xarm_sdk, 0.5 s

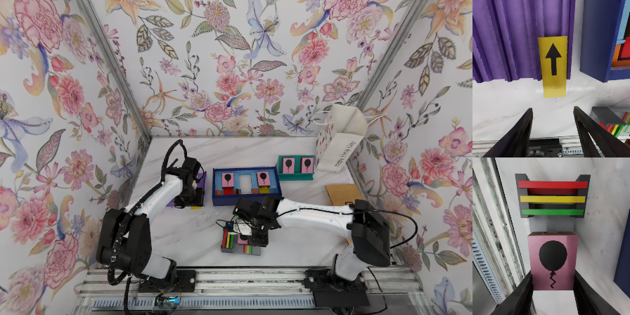R 134 -11 88, 2 12 -99, 100 -8 1, 53. L 268 236 103, 14 -1 -99, -2 -100 0, 62. Camera -135 57 881, 64 0 -77, -1 -100 0
right.set_servo_cartesian([134.0, -11.2, 88.0, 179.3, -7.0, 85.5])
right.set_gripper_position(483)
left.set_servo_cartesian([267.5, 235.6, 102.9, 179.8, -7.9, -1.1])
left.set_gripper_position(558)

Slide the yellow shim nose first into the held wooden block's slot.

right.set_servo_cartesian([134.0, -11.1, 88.2, 179.3, -7.0, 85.5])
right.set_gripper_position(363)
left.set_servo_cartesian([275.1, 234.0, 91.5, 179.7, -10.0, 0.1])
left.set_gripper_position(565)
